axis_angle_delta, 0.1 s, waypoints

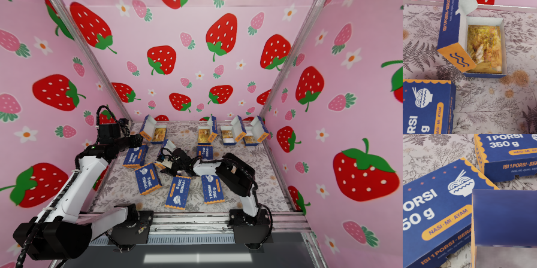R 241 173 105, 11 86 -49, 99 -13 -1, 40. L 347 314 260, 76 2 -65, 6 -100 4, 74. Camera -73 -51 800, 64 -1 -77, -1 -100 0

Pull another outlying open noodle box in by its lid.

right position: 0.2 -0.8 0.8; rotation: 0.89 -0.36 -0.27 1.5; gripper: 7.4
left position: 0.0 0.0 0.0; rotation: -0.89 -0.10 -0.44 0.1; gripper: 7.4
